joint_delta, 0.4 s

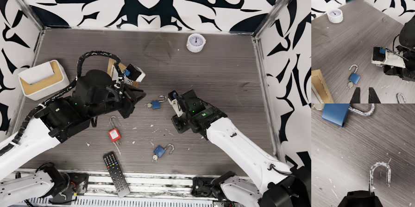R joints 30 82 49 -40 -1 -3, 255 -152 66, 25 17 -95, 55 -84 -1, 31. L joints -42 78 65 -20 9 -1, 287 0 245, 47 -68 -56, -76 -64 13, 13. Camera 66 -47 777, 34 0 -94, 3 -100 1

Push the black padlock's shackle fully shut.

R482413451598449408469 L495512507505495497499
